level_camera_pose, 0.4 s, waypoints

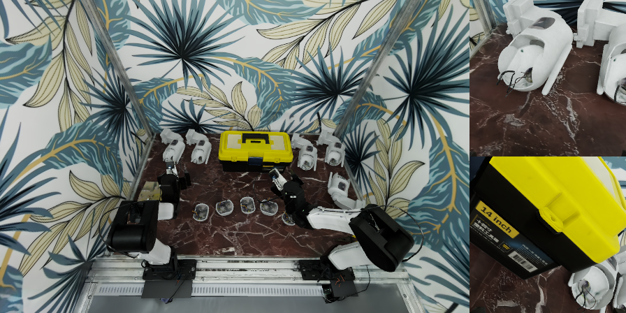R 230 756 478, 3 31 95, 72 -66 19, 79. L -282 788 514, -18 36 91, 98 3 18, 90. Camera 884, 0 79 62, 100 0 0
R558689369503531595572434519079 L430697378482536591598503518090

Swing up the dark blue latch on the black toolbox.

R537685372507517598525404515078
